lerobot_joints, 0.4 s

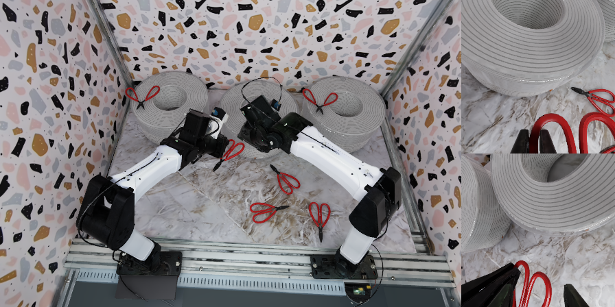R joints 44 102 97 -50 11 66, 352 -5 233, 55 25 -80, -29 -84 -46, 42. L joints -27 88 60 -14 14 -6, 367 76 173, 54 -54 -65, -53 -81 24, 10. Camera -147 48 931, 52 1 -85, 2 -100 0
{"right_j1.pos": 44.4, "right_j2.pos": 102.4, "right_j3.pos": 97.1, "right_j4.pos": -49.7, "right_j5.pos": 11.4, "right_j6.pos": 66.3, "right_grip.pos": 45, "left_j1.pos": -26.6, "left_j2.pos": 88.0, "left_j3.pos": 60.0, "left_j4.pos": -13.9, "left_j5.pos": 14.0, "left_j6.pos": -6.2, "left_grip.pos": 10}

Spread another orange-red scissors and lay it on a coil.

{"right_j1.pos": 44.5, "right_j2.pos": 102.9, "right_j3.pos": 96.2, "right_j4.pos": -48.7, "right_j5.pos": 11.5, "right_j6.pos": 66.6, "right_grip.pos": 45, "left_j1.pos": -26.0, "left_j2.pos": 87.7, "left_j3.pos": 61.3, "left_j4.pos": -13.0, "left_j5.pos": 12.6, "left_j6.pos": -7.4, "left_grip.pos": 0}
